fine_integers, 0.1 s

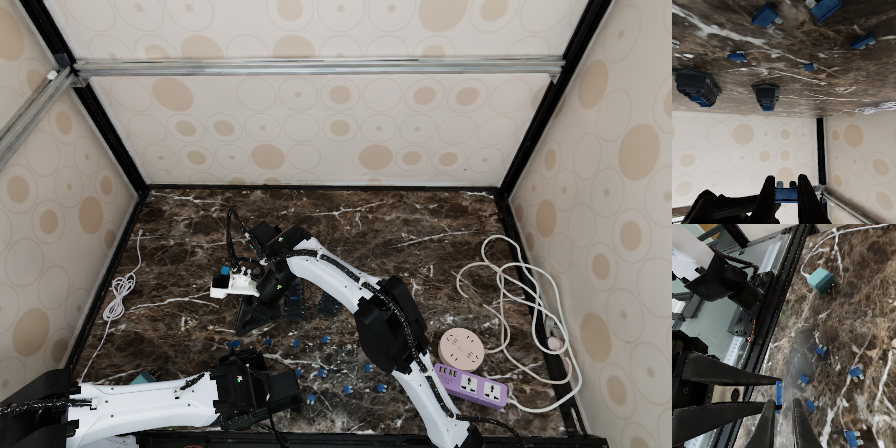R 237 121 159, -53 63 -57, 83 26 -49, 13. L 200 128 132, 78 26 -57, -32 95 0, 16. Camera -100 -74 929, 62 -1 -79, -2 -100 -1
23731,12114,15921,-14874,-15909,-1386,1348,20017,12764,13163,-3563,21576,1816,1556

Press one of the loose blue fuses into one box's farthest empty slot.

22543,13304,14885,-14802,-16065,-1356,1345,20017,12764,13163,-3563,21576,1816,922
